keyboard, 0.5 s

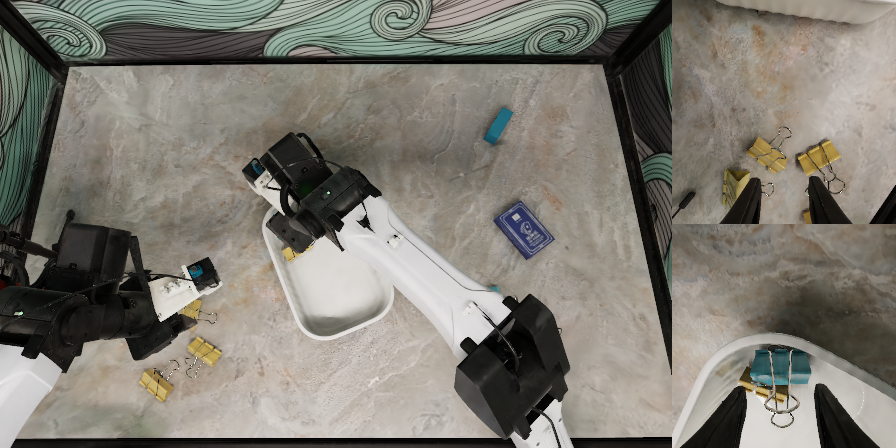R -76 685 222, -34 92 18, 62 8 78, 45. L -230 647 69, 30 95 12, 49 -5 -87, 36. Camera 753, -1 95 30, 100 1 0

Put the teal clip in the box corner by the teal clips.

L> f1 s1
